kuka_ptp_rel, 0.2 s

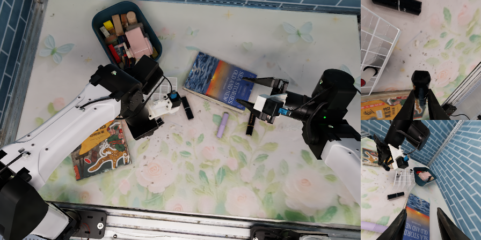R joints 3 93 50 12 -65 -62, 371 -133 185, 31 92 -22, 83 -16 53, 49. L joints -29 109 83 -69 13 27, 272 106 87, -17 -17 -97, -81 -53 24, 20. Camera 152 5 750, 23 2 -97, 9 -100 0

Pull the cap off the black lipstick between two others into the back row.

R: PTP_REL {A1 1.11, A2 2.04, A3 -0.68, A4 6.73, A5 -1.17, A6 -1.13}
R: GRIP(49.7)
L: PTP_REL {A1 2.48, A2 0.32, A3 -0.14, A4 0.89, A5 7.23, A6 -1.95}
L: GRIP(13.3)
